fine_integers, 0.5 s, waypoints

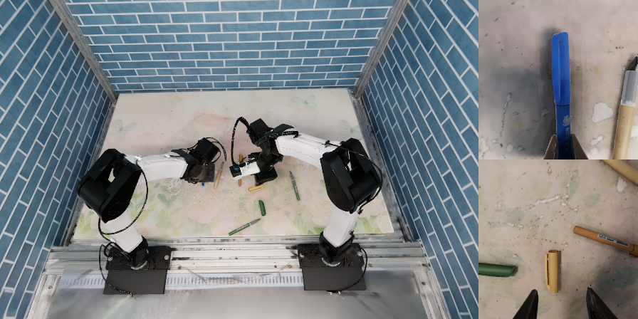R 257 -80 72, -4 28 -96, 96 28 4, 41. L 301 114 25, 39 -3 -92, -7 -100 1, 10. Camera -182 -33 898, 53 1 -85, -1 -100 -2
25706,-7973,7244,-17418,-23433,-3018,4129,30117,11416,2474,30569,-1074,6259,1010

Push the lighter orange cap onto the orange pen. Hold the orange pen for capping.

24772,-8909,6364,-17642,-23222,-1956,4210,29840,11862,1665,30752,-621,6401,0
